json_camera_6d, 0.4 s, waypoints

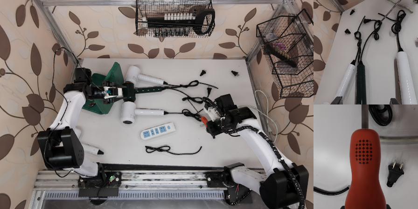R 260 117 869, -16 31 94, 92 -30 25, 31. L -154 -56 844, 88 -5 48, 3 100 4, 44. Camera 946, -2 -47 -88
{"right": {"position": [0.260, 0.117, 0.869], "rotation": [-0.357, -0.903, 0.241, 0.921, -0.297, 0.251], "gripper": 0.031}, "left": {"position": [-0.154, -0.056, 0.844], "rotation": [0.479, 0.022, -0.877, 0.030, 0.999, 0.041], "gripper": 0.044}}

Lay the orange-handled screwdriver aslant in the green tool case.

{"right": {"position": [0.213, 0.080, 0.870], "rotation": [-0.512, -0.844, 0.159, 0.823, -0.429, 0.373], "gripper": 0.000}, "left": {"position": [-0.097, -0.043, 0.856], "rotation": [0.417, 0.177, -0.892, -0.046, 0.984, 0.173], "gripper": 0.045}}
